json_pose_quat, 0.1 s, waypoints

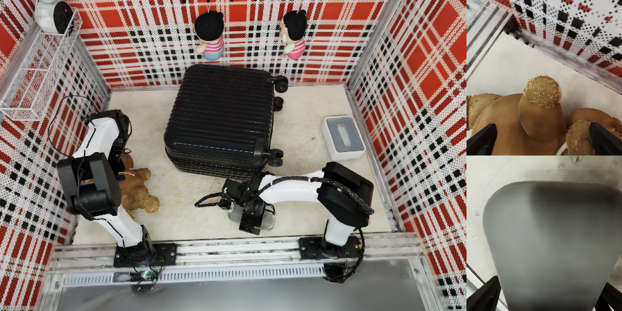R 111 -58 14, -2 -3 -100, 96 -28 -1, 90. L 239 439 133, -29 51 -81, 87 49 0, 90. Camera -166 17 930, 50 -1 -86, -4 -100 -1
{"right": {"position": [0.111, -0.058, 0.014], "rotation": [0.005, 0.801, 0.599, -0.015], "gripper": 0.090}, "left": {"position": [0.239, 0.439, 0.133], "rotation": [0.266, -0.481, -0.820, -0.156], "gripper": 0.090}}

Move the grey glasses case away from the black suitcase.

{"right": {"position": [0.112, -0.056, 0.018], "rotation": [0.003, 0.804, 0.595, -0.010]}, "left": {"position": [0.239, 0.440, 0.133], "rotation": [0.266, -0.484, -0.819, -0.157]}}
